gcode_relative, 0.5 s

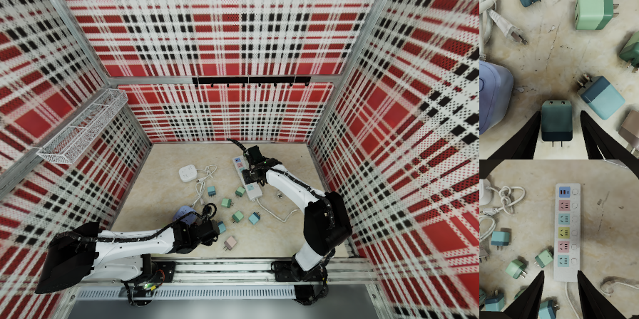R 378 -118 141, 45 18 -88, 35 -94 -2, 50. L 155 88 28, 43 -11 -89, -25 -97 0, 59. Camera -53 -67 796, 64 0 -77, -1 -100 -1

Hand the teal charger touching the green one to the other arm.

T1 G91 G1 X0.0 Y0.0 Z0.0 A0.0 B0.0 C0.0 S49.9
T2 G91 G1 X0.8 Y-0.1 Z-0.3 A0.2 B0.1 C0.0 S53.9
